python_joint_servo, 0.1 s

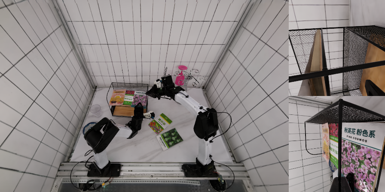R joints 26 116 105 -27 -38 56, 452 29 244, 29 82 -49, -2 -51 -86, 5. L joints -41 103 39 49 -37 82, 399 85 141, 98 -7 -19, -19 1 -98, 70. Camera -124 47 889, 65 0 -76, 0 -100 0
right.servo_j([0.452, 2.025, 1.831, -0.463, -0.661, 0.976])
right.gripper.move(0.005)
left.servo_j([-0.722, 1.796, 0.682, 0.861, -0.640, 1.423])
left.gripper.move(0.070)

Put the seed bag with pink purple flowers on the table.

right.gripper.move(0.000)
left.servo_j([-0.749, 1.757, 0.596, 0.870, -0.666, 1.409])
